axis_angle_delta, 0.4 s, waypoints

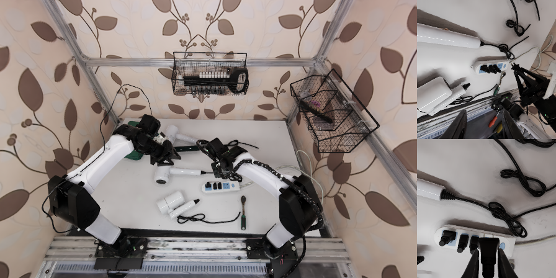R 297 -115 134, 37 2 -93, 28 -96 9, 19. L 297 94 218, 5 -60 -80, 26 -77 59, 40. Camera -121 -58 878, 63 1 -78, 1 -100 -1

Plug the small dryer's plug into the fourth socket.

right position: -2.0 -2.6 -5.3; rotation: 0.04 0.89 -0.45 25.9; gripper: 0.0
left position: -0.5 0.5 0.4; rotation: 0.65 -0.68 -0.34 1.4; gripper: 4.0
